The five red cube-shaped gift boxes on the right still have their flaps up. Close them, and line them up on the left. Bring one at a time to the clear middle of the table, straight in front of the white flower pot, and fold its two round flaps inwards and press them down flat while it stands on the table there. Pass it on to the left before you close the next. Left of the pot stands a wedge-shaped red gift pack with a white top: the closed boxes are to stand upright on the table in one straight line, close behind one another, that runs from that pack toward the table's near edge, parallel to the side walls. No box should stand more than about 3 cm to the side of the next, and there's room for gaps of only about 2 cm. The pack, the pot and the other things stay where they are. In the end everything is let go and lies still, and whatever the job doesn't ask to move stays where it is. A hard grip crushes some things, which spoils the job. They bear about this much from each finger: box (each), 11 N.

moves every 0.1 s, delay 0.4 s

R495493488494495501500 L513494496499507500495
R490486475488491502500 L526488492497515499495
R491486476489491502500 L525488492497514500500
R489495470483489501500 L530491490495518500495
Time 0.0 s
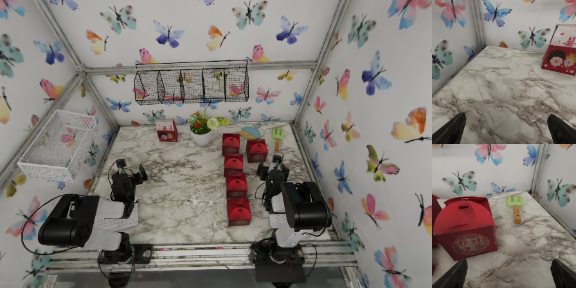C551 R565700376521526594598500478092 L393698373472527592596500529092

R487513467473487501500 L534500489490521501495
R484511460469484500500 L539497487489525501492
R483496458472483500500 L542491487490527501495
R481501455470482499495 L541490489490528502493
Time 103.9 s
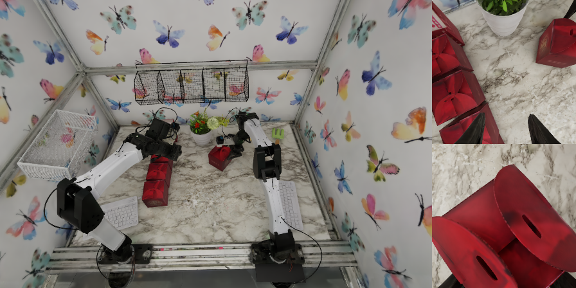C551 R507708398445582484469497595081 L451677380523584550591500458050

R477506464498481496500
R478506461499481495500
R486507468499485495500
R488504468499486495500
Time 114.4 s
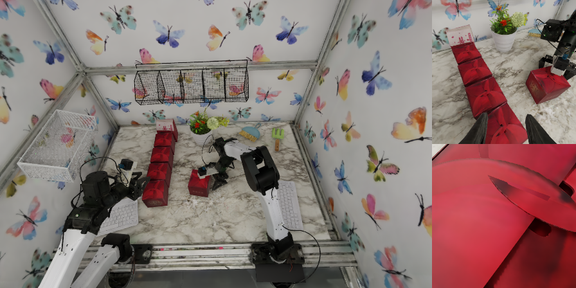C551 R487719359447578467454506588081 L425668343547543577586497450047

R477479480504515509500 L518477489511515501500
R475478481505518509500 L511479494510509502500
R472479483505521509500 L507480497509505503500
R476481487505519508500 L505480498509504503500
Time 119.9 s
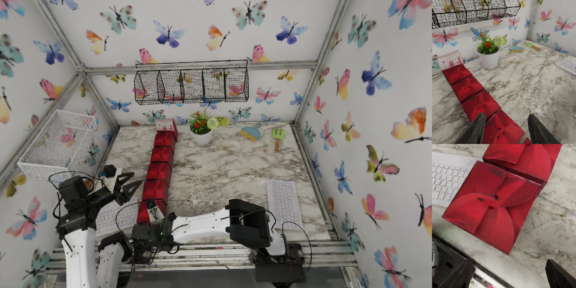C551 R442697309462578550586510550081 L423660337562527573576500435050

R514505501499499494500
R512503502499499496500
R510502502499499496500
R508501501
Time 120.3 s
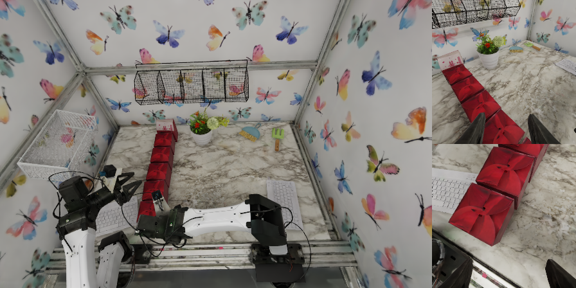C551 R447690311463578551587509549081 L423660337562527573576500435050

R505498500
R502497499
R501497499
hold
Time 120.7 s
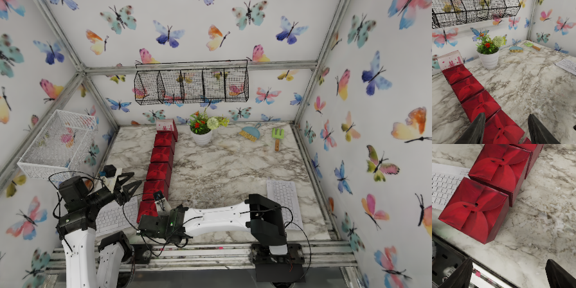C551 R450691312467580551587505549081 L423660337562527573576500435050

hold
hold
hold
hold
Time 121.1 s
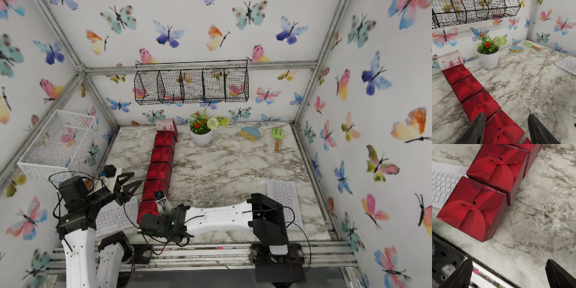C551 R450690311466580550587506550081 L423660337562527573576500435050

hold
hold
hold
hold
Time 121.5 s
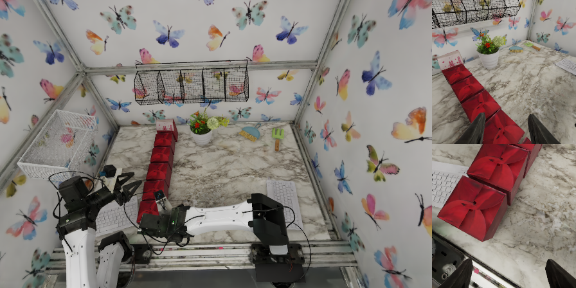C551 R450690311466580550587506550081 L423660337562527573576500435050

hold
hold
hold
hold
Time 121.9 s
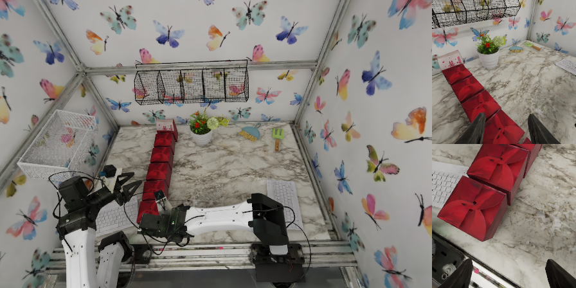C551 R450690311466580550587506550081 L423660337562527573576500435050

hold
hold
hold
hold
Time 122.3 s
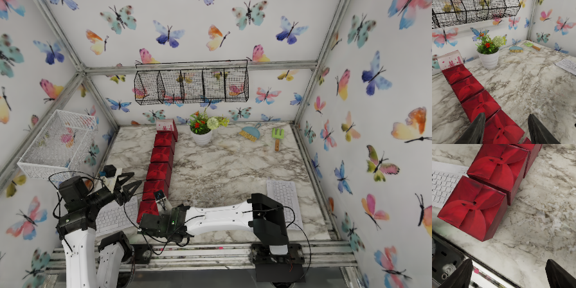C551 R450690311466580550587506550081 L423660337562527573576500435050

done
